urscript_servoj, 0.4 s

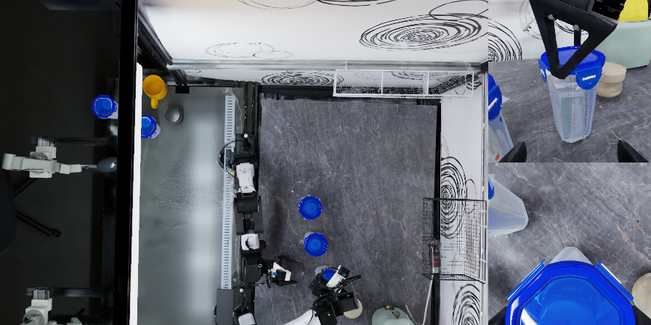R joints 21 95 80 -61 -13 -37, 319 -144 154, 15 30 -94, 86 -51 -2, 86. L joints -84 122 58 49 -74 -13, 201 -116 120, 98 -18 -10, -18 -98 -2, 74. Camera 23 256 2016, -1 2 -100, 100 2 -1
servoj([0.3676, 1.6494, 1.3939, -1.0563, -0.2192, -0.6417]) # right
rq_move(24) # right
servoj([-1.4711, 2.1279, 1.0052, 0.8624, -1.2960, -0.2346]) # left
rq_move(57) # left

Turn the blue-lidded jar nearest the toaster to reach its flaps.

servoj([0.3821, 1.5561, 1.3199, -0.9882, -0.1602, -0.4492]) # right
rq_move(32) # right
rq_move(59) # left
